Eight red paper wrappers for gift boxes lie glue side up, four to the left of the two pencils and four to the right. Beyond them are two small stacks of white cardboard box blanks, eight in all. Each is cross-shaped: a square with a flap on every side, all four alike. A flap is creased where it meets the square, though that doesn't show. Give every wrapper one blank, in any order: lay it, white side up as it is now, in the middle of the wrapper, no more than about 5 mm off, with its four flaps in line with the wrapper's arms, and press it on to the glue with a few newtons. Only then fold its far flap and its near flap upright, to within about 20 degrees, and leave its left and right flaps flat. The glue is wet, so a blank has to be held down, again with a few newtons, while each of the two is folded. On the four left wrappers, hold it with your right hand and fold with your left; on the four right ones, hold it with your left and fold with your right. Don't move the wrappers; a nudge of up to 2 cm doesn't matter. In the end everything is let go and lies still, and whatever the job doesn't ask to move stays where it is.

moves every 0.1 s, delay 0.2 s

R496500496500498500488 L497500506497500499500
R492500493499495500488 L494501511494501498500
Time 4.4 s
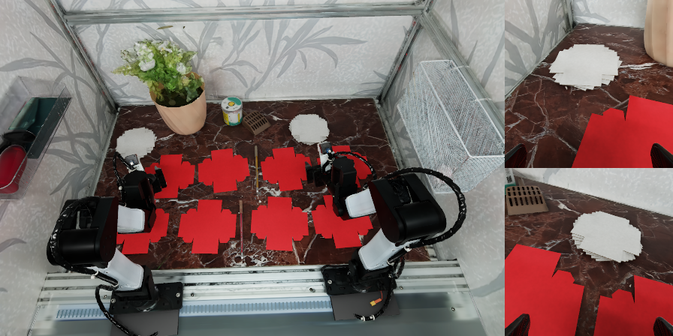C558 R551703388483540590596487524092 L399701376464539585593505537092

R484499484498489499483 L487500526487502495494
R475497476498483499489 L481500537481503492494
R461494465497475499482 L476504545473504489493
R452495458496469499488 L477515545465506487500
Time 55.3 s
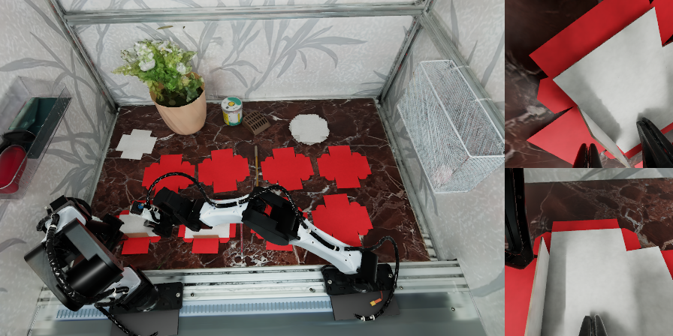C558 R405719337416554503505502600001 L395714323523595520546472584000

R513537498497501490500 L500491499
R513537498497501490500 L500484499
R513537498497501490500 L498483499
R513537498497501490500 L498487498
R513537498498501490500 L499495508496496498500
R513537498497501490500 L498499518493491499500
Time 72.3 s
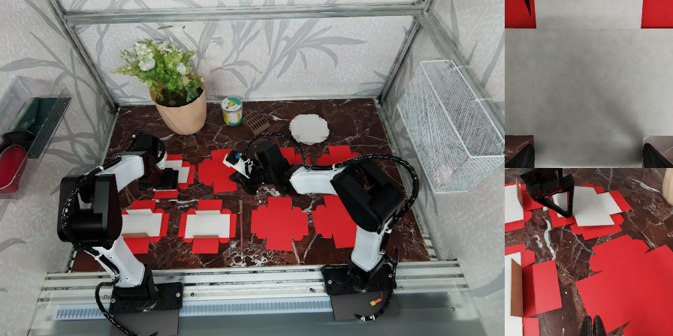C558 R475699368419554525531501595002 L417715370500597525600499503079

L497486506507499501500
L498489505505499501500
L500494503
hold
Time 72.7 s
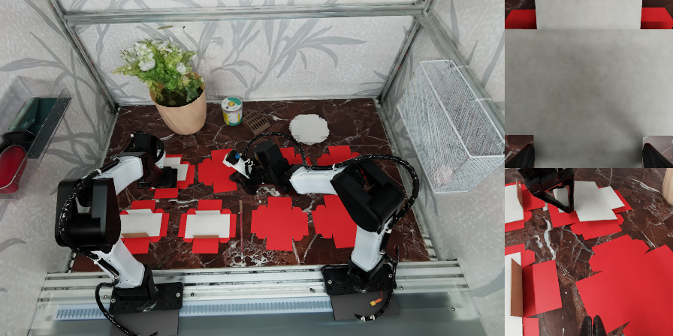C558 R475699368419554525531501595002 L416712371499595530600500503079

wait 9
L501504499
L502507499500500499500
L502510498
L502512500
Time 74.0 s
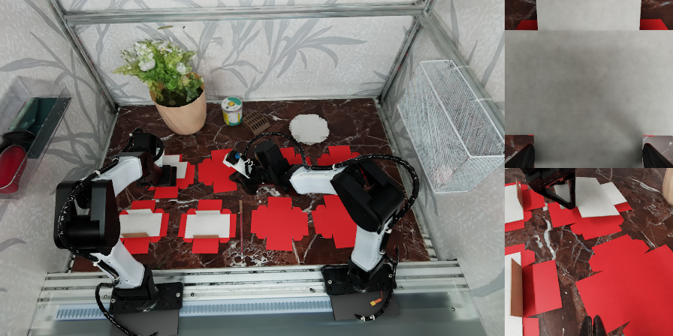C558 R475699368419554525531501595002 L416711372498595532600501504079

L502512502
L502512504
L502514499497500499500
L502515494493500499500
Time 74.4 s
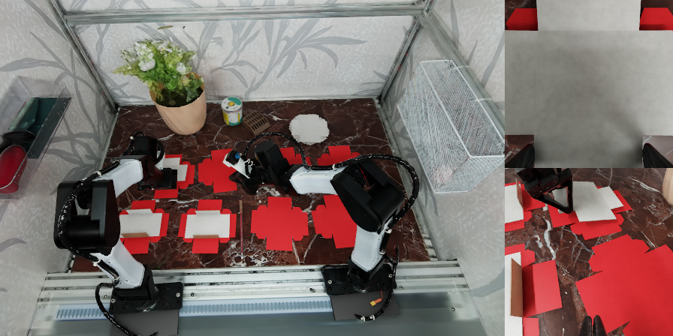C558 R475699368419554525531501595002 L416714371498595531600500505079

L502514495491500499500
L502512497490501499500
L502508504492501499500
L502507507493501499500
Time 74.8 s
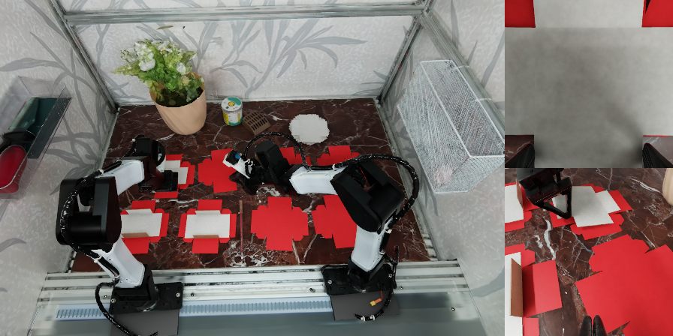C558 R475699368419554525531501595002 L416717369498596527600500505079

L502507507495501499500
L502508505496501499500
L502507503497501499500
L502505502
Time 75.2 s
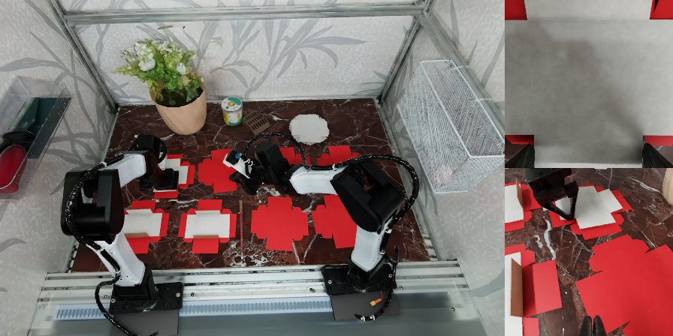C558 R475699368420554525531501595002 L416718371498598521600501505079

L502503502
L502503502
L502503502
L502503502
L502503502
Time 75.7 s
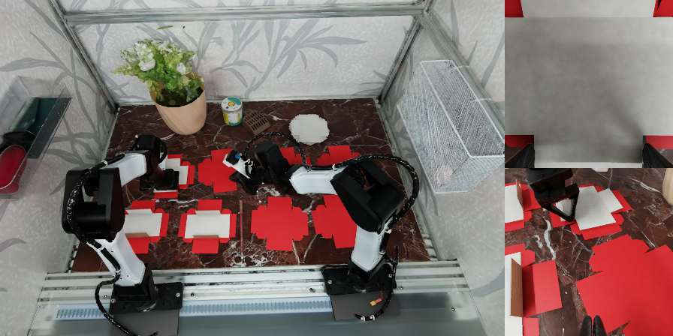C558 R475699368420554525531501595002 L416719371498598521600501505079

L502502502
L501500502
L501499502
hold
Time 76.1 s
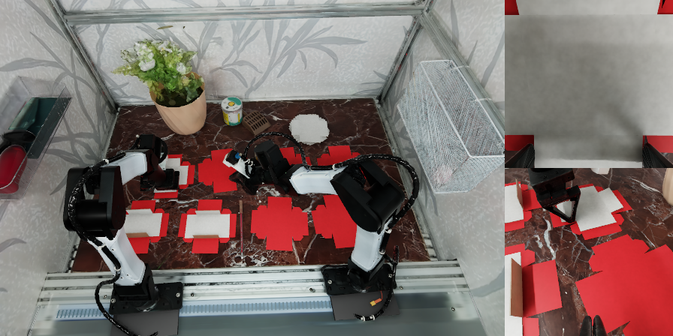C558 R475699368420554525531501595002 L416720371498598519600501505079

hold
hold
hold
L501501500500500500514
L501501500500500500513
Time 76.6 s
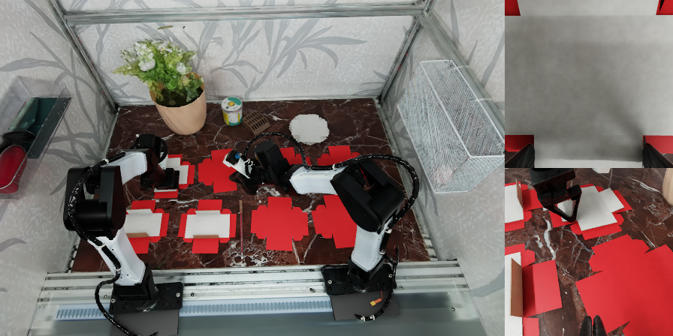C558 R475699368420554525531501595002 L416720371499598519600500505079

L501500500500500500509
hold
hold
hold
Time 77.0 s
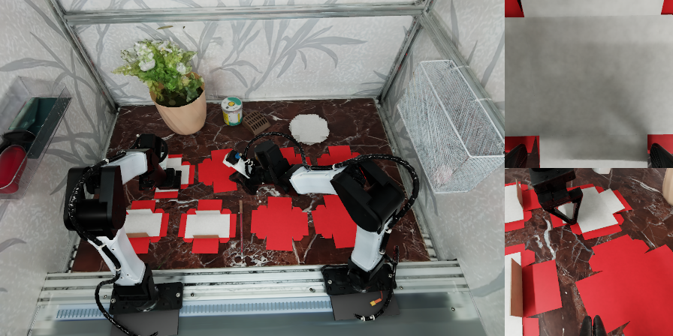C558 R475699368420554525531501595002 L416720371499598519600500504091

R491502503
R482504505
R463508513 L499493499
R445506519 L499486498
R429506523 L499480497
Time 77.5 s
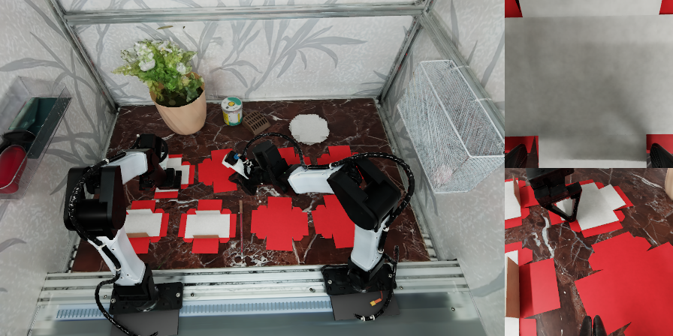C558 R473702369420555525531501595002 L417720371499598519600500504091

R424508526 L500475496
R424511526 L499478495500494499489
R427513526499503501500 L498482494499488497489
R436513523498503500500 L496488492497475494471
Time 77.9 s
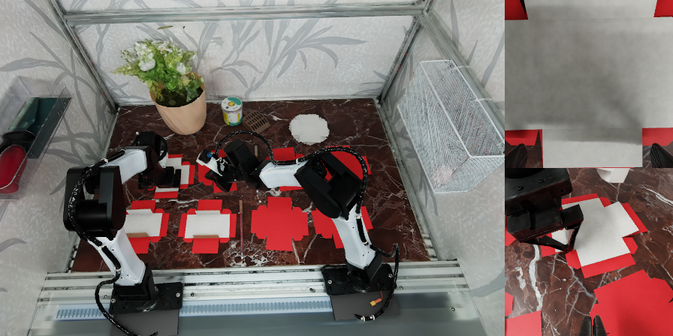C558 R451706375419554524528500596002 L416717371499598518600500504089

R444513520498503500500 L495492489495464491477
R457512514498503499500 L494494487493452489464
R466513511498502499500 L492496485492444487476
R478517506497502498500 L490498483490437485464
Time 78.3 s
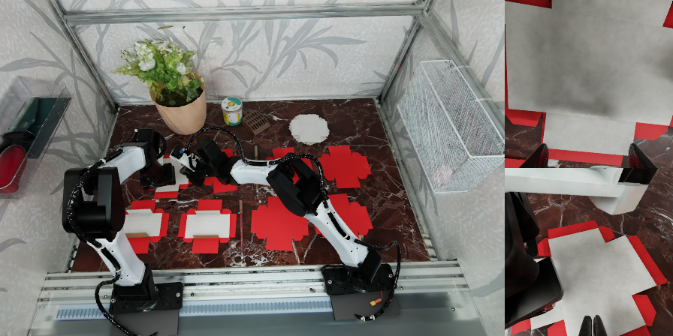C558 R429710382418552525529499596002 L417715370500599515597496525054

R486519504497502499500 L491501482488434484476
R494521501498502499500 L492502481488434484476
R496519500 L493503482487436484488
R500519498498501499500 L495506482488443485500
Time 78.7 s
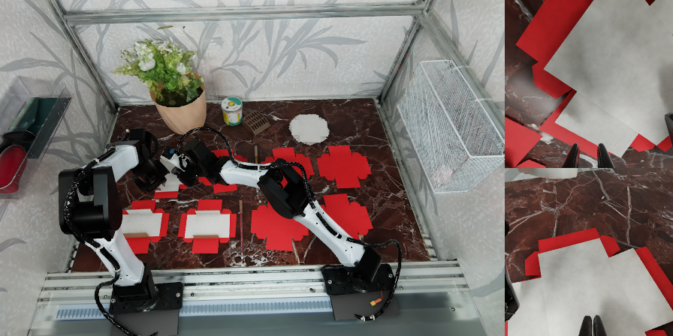C558 R422716384419553525529500596002 L414714368507599511566487574008

R503520496498501498500 L497509482488449487500
R508528494496501495500 L499514484490462490500
R514539491494501492500 L501520484491473492500
R515540490493501491500 L501521489493483495500
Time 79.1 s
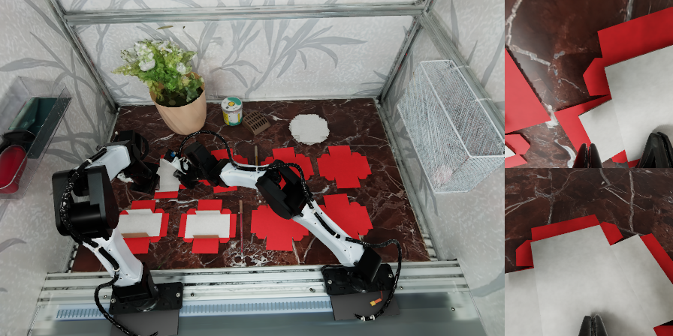C558 R422719384420555525530500595002 L412714366514599510518488598000

R517542489492501490500 L500519494495490497500
R516542489492501490500 L499513496496494498500
R516542489492501489500 L499509494497496499500
R516542489491501489500 L499506493497497499500
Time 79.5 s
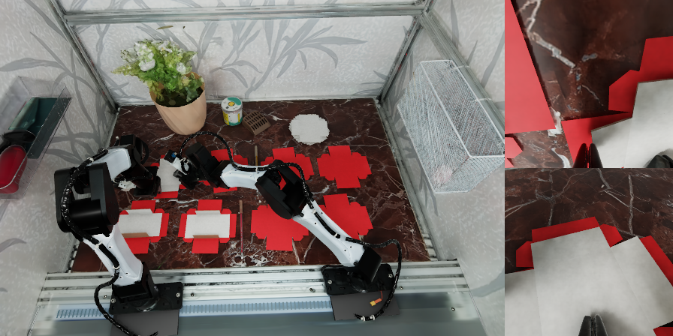C558 R422720384419553526530500595002 L412718365517598508502491600000

R516542489491501489500 L498504492497497499500
R516542489491501489500 L499504491497497499500
R516542489491501489500 L499504491496497499500
R516542489491501489500 L499504491496498499500
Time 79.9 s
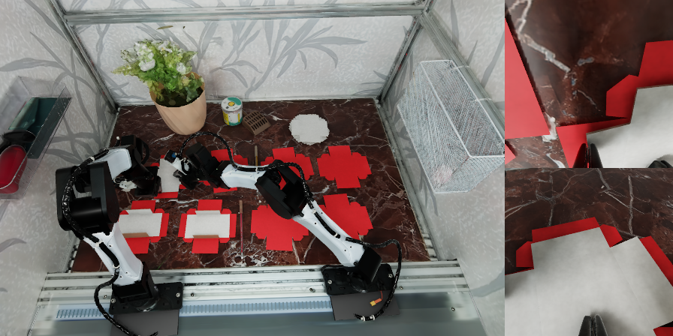C558 R422720384419552526530500595002 L412719366517598509501491600000

R516542489491502489500 L499504492497498499500
R516542489491502489500 L500504492497499500500
R516542489491501488500 L501503493
R516542489491501488500 L500501497
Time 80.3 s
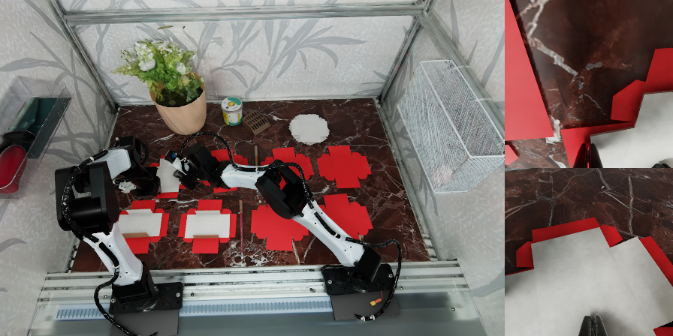C558 R422720384418552526530500595002 L412720365518598508499492600000

R516542489491501488500
R516542489491501488500
R516542489491501488500
R516542489491501488500 L500499506503500500500
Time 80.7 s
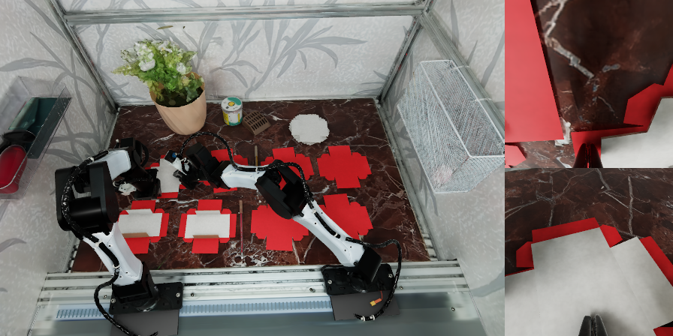C558 R422720384418552526530500595002 L412720364518598506498494600000

R516542489491501488500 L500498512505499500500
R516542489491501488500 L500497514506499500500
R516542489491501488500 L500496514506499500500
R516542489491501488500 L500493514505500500500
R516542489491501488500 L500490513504500499500
R516542489491501488500 L500486516505500499500
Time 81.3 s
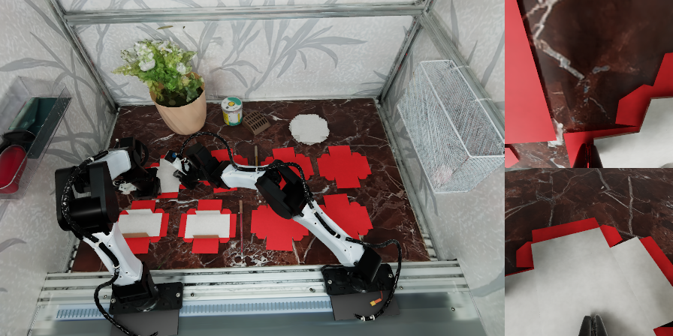C558 R422720384418552526530500595002 L412720365518598508497492600000

R516542489491501488500 L499483519505500499500
R516542489491501488500 L499483522507500499500
R516542489491501488500 L499484524508500499500
R516542489491501488500 L499486524509500499500
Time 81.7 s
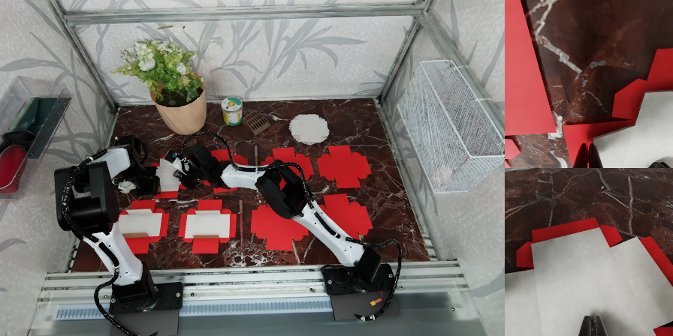C558 R422720384418552526530500595002 L412718366518598507497493600000

R516542489491501488500 L499487524509500499500
R516542489491501488500 L499488524510500500500
R516542489491501488500 L499489524510500500500
R516542489491501488500 L499490522509500500500
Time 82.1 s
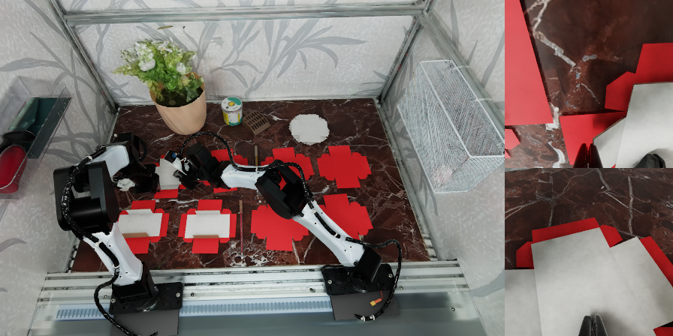C558 R422720384418552526530500595002 L412717366518598507497494600000

R516542489491501488500 L499490521509500500500
R516542489491501488500 L499490521509500500500
R516542489491501488500 L499490521509501500500
R516542489491501488500 L499490521509501500500
R516542489491501488500 L499490521509501500500
R516542489491501488500 L499491521508500500500
R516542489491501488500 L499492519508500500500
R516542489491501488500 L499494518508500500500
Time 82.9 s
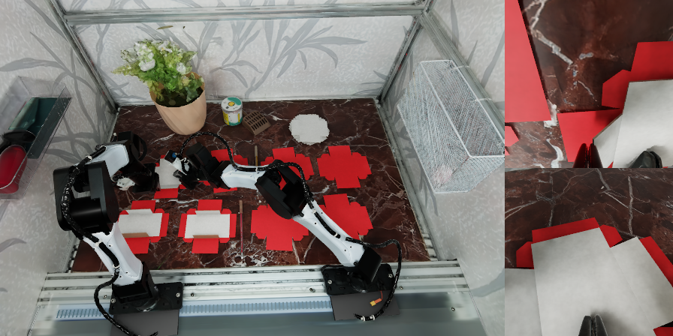C558 R422719384418552526530500595002 L412716367519598507497493600000

R516542489491501488500 L499497515507500500500
R516542489491501488500 L500497515507500500500
R516542489491501488500 L500497515507501500500
R516542489491501488500 L500496512505501500500
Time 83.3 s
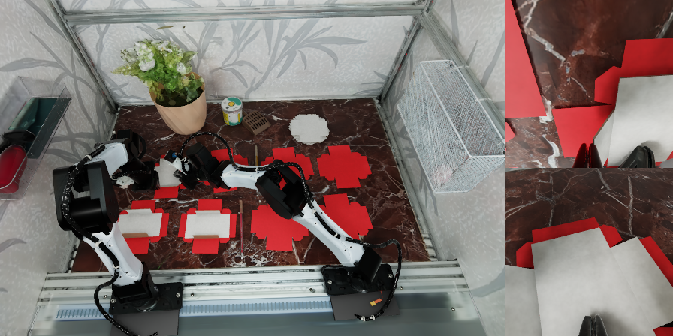C558 R422719384418552526530500595002 L412715368519598508497492600000

R516542489491501488500 L500494510504500500500
R516542489491501488500 L500494507502500500500
R516542489491501488500 L500496501
R516542489491501488500 L501499495
R516542489491501488500 L501502490495500500500
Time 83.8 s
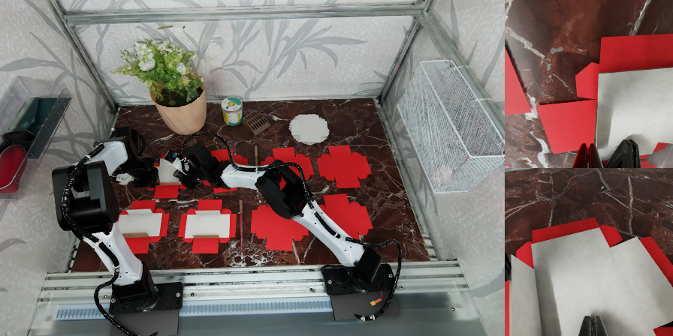C558 R422719384418552526530500595002 L411713372519597513497487599000

R516542489491501488500 L501502489495500500500
R516542489491501488500 L501502489495500500500
R516542489491501488500 L501502488495500500500
R516542489491501488500 L501502488495500500500
R516542489491501488500 L501503488495500500500
R516542489491501488500 L500502490495500500500
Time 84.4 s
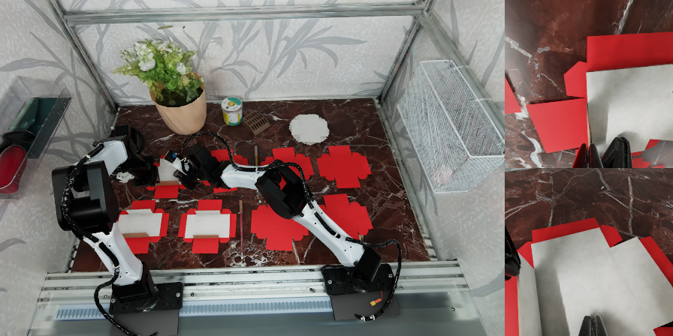C558 R422719384418552526530500595002 L411712373519597514497486599000

R516542489491501488500 L500502492497500500500
R516542489491501488500 L500501495
R516542489491501488500 L500501498
R516542489491501488500
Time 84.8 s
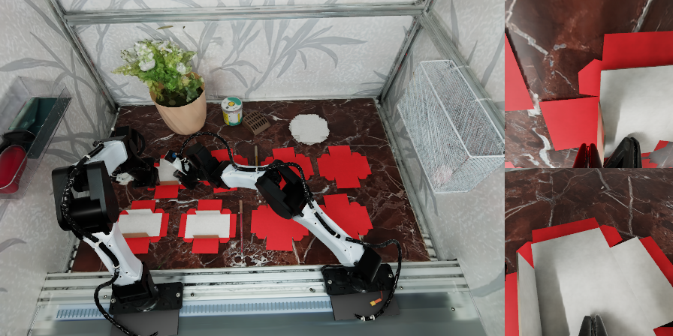C558 R422719384418552526530500595002 L412712370520597511497489599000

R516542489491501488500
R516542489491501488500 L500493498
R516540489492501489500 L499485497
R515540489492501489500 L498483498
R515540489492501489500 L496481501502501501500
R515540489491501489500 L494482516506506503500
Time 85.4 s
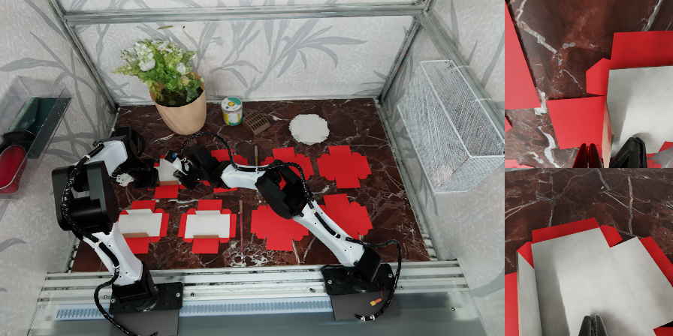C558 R422720384418552526530500595002 L412712369520598508497492600000

R515540489491501489500 L492484529510511504500
R515540489491501489500 L491487549513517505500
R515540489492501489500 L491495562513521507500
R515540489492501488500 L493504571509519508500
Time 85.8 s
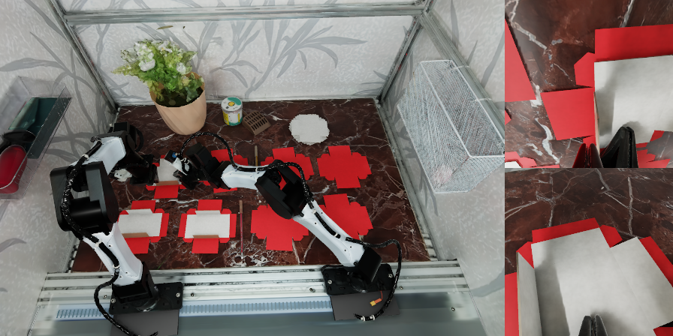C558 R422720384418551526530500595002 L411708373520597512501488599000

R516540489492501488500 L495507573506516509500
R515540489492501488500 L500511567504511509500
R515540489492501488500 L504516557502507509500
R515540489492501488500 L507524533499504508500
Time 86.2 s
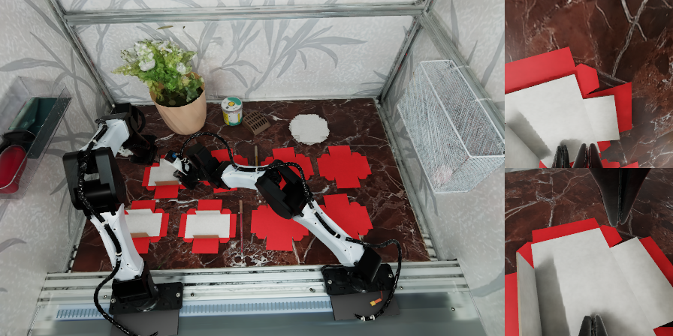C558 R422719384418551526530500595002 L408709396516597519517478596000

R515540489492501488500 L508529517498502507500
R515540489492501488500 L507528503498501505500
R515540489492501488500 L505523502500500504500
R515540489492501488500 L502518499501499503500
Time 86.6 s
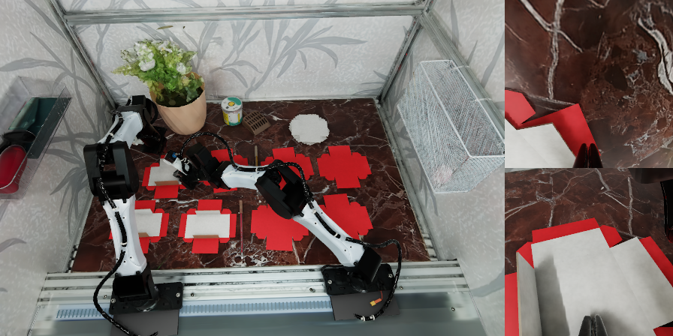C558 R422719384418551526530500595002 L411715406511598518524480595000

R515540489492501488500 L500512499501499503500
R516540489492501488500 L499505502502499502500
R515539489492501488500 L499499505503499502500
R515540489492501488500 L499498505503500502500
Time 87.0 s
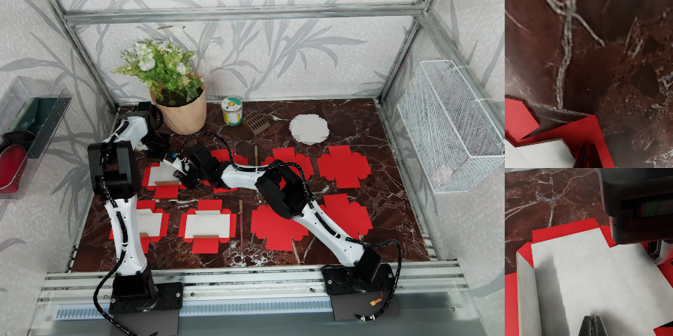C558 R422719384418551526530500595002 L413721404510598515524483596000

R515540489492501488500 L499498504503500502500
R515540489492501488500 L499498504503500502500
R515540489492501488500 L499498504503500502500
R515540489492501488500 L499498504502500502500
R515540489491501488500 L499498504
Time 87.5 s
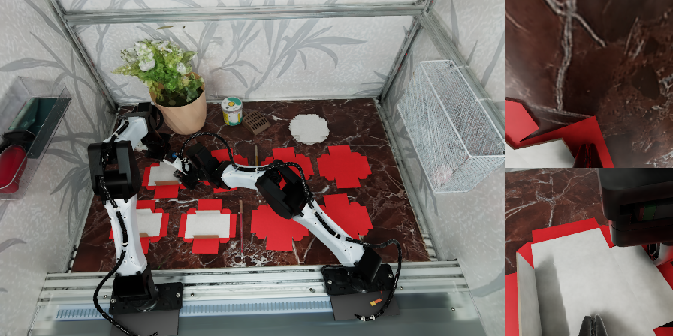C558 R422719384418551526530500595002 L413721404510598516524482595000

R515540489492501488500 L499498504
R515540489492501488500 L498498504
R515540489492501488500 L499498504
R515540489492501488500 L499498504
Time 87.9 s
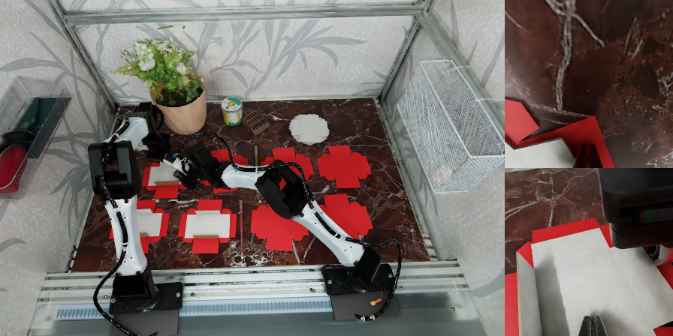C558 R422720384418551526530500595002 L413721404509598516524482595000

R515540489492501488500 L499498504
R515540489492501488500 L499498504
R515540489492501488500 L499498504
R515540489491501488500 L499498504
R515540489492501488500 L499498503
R515540489492501488500 L499498503
R515540489492501488500 L499498503
R515540489492501488500 L499498503
R515540489492501488500 L499498503
R515540489492501488500 L500498503
R515540489492501488500
R516540489492501488500 L502501495
R515540489492501488500 L502503491496500499500
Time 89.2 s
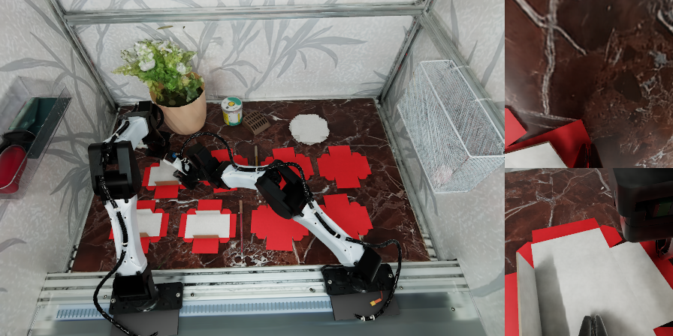C558 R422720384418551526530500595002 L412720407507598520524479595000

R515540489491501488500 L502503491496500499500
R515540489492501488500 L502503490496500499500
R515540489492501488500 L502502489496500499500
R515540489492501488500 L502502491496500499500
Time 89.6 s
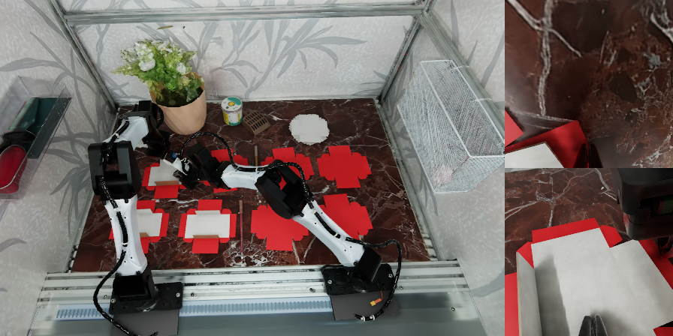C558 R422720384418551526530500595002 L412720407507598520524479595000

R515540489492501488500 L502501492497500499500
R515540489492501488500 L501501494
R515540489492501488500 L501501496
R515540489492501488500 L501500496
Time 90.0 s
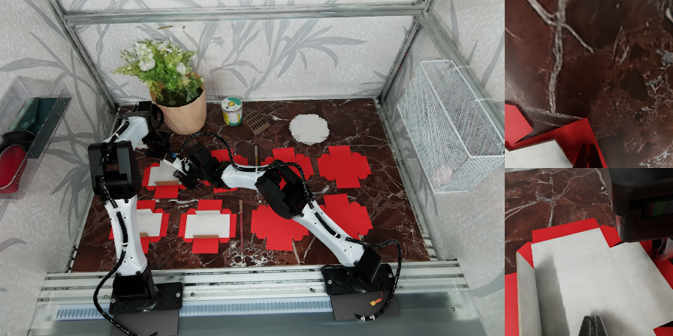C558 R422720384418551526530500595002 L412720406507598518524481595000

R515540489492501488500 L502500496
R515540489492501488500 L502501497
R515540489492501488500 L502500497
R515539489492501488500 L501500498
R515540489492501488500 L501500498
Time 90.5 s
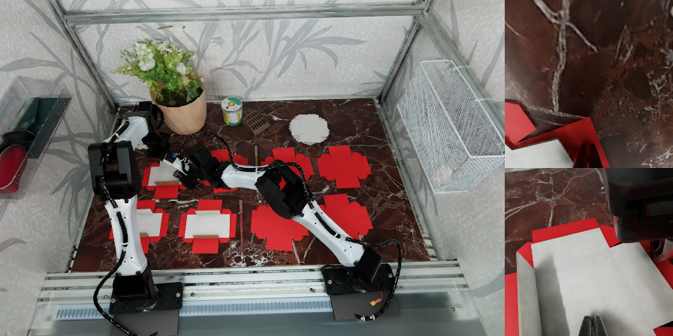C558 R422720384418551526530500595002 L412720405508598517524482595000

R515540489492501488500 L501500498
R515540489492501488500
R515540489492501488500
R515540489492501488500 L500498501
R515540489492501488500 L500498501
R515540489492501488500 L500498501
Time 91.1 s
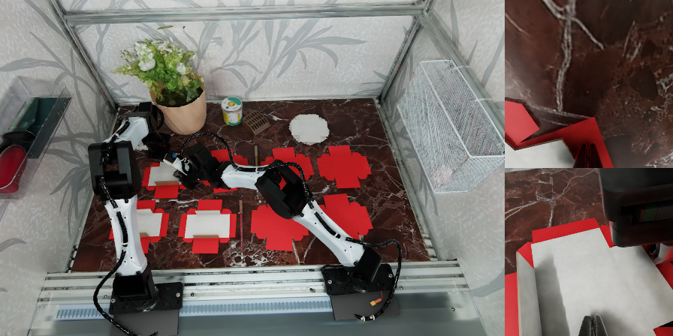C558 R422720384418551526530500595002 L412721404508598516524482595000

R515540489491501488500
R515540489492501488500
R515540489492501488500
R515540489492501488500
R515540489491501488500 L500499495498500500500
R515540489492501488500 L500500489495500500500
R515540489492501488500 L501499488495500500500
R515540489492501488500 L501498487495500500500
R515540489492501488500 L500496487495500500500
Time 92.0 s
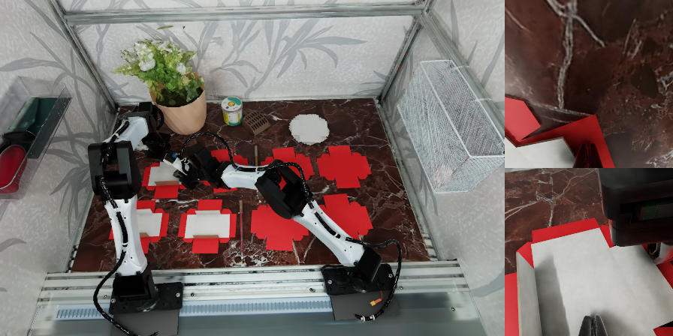C558 R422720384418551526530500595002 L413720404508598516524483595000

R515540489492501488500 L500495487495500500500
R515540489492501488500 L500494485494500500500
R515540489492501488500 L501493484494500500500
R515540489492501488500 L501494482493500500500
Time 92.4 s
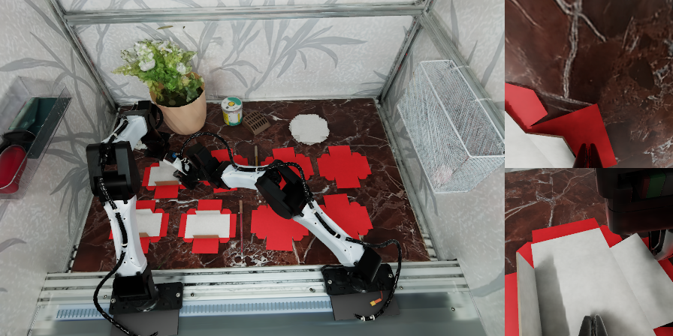C558 R422720384418551526530500595002 L413718403508598515524483596000

R515540489492501488500 L501495481493500500500
R515540489492501488500 L500496483493500500500
R515540489492501488500 L500497486494500500500
R515540489492501488500 L500499489496500500500
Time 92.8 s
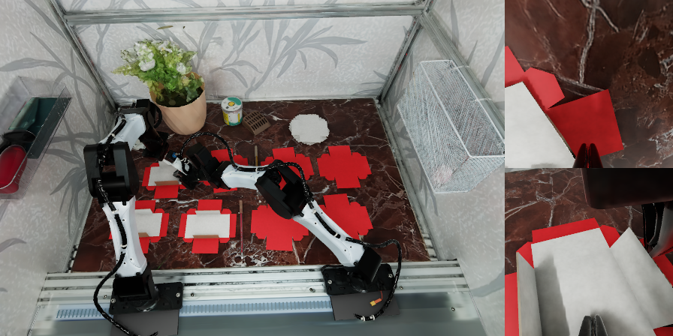C558 R422720384418551526530500595002 L413715400509599512524486596000

R515540489492501488500 L500499492497500500500
R515540489492501488500 L500499497
R515540489492501488500 L500499500500500500500
R515540489492501488500
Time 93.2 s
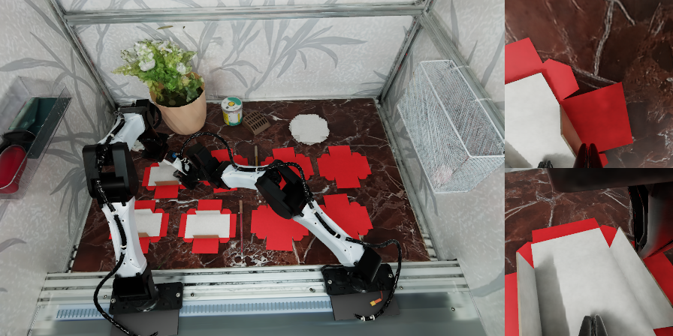C558 R422720384418551526530500595002 L413714397509599509524489596000

R515540489492501488500
R515540489492501488500
R515540489492501488500
R515540489492501488500
R515540489492501488500
R515540489492501488500
R515540489492501488500
R515540489492501488500
R515540489492501488500
R507513495497501496500
R499486501502500503500
R496459504505500508500
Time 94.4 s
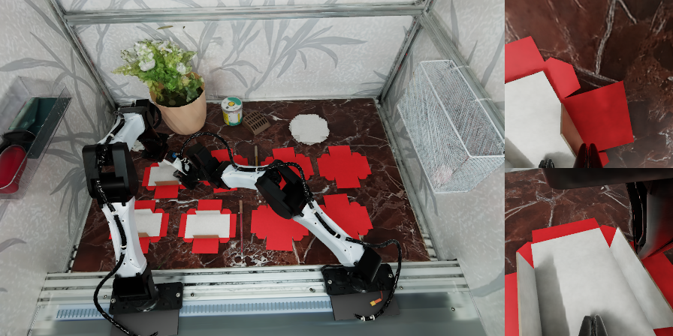C558 R422720384418551526530500595002 L413714397509599509524489596000

R494432506508499513500
R498418504508499514500 L499495503502500501500
R500404503509499515500 L499490506504500501500
R505395504509501516500 L499480511509500501500
